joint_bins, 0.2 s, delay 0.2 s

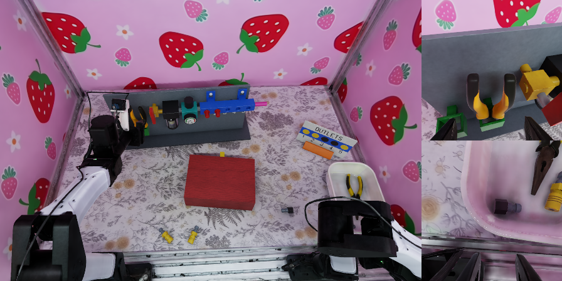R joints -106 63 32 -72 -28 -113, 49 -420 65, 50 3 -86, 5 -100 0, 38. L joints -3 81 46 11 6 3, 435 265 196, 90 -15 -42, -16 -99 0, 66. Camera -90 42 874, 55 -4 -84, -5 -100 1

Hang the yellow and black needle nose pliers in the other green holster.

179 133 141 135 149 195 104 128 128 128 128 128 128 180
